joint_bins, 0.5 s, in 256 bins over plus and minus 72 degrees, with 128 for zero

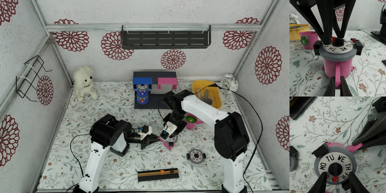R joints 30 118 96 -77 -13 -111, 299 -80 94, -18 14 -97, 62 78 0, 40. L joints -27 138 44 83 65 7, 292 -14 37, -4 -100 -7, -100 4 1, 7. Camera -124 62 897, 64 -1 -77, -2 -100 0

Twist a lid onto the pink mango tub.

129 125 124 130 128 130 108 128 128 128 128 128 128 0
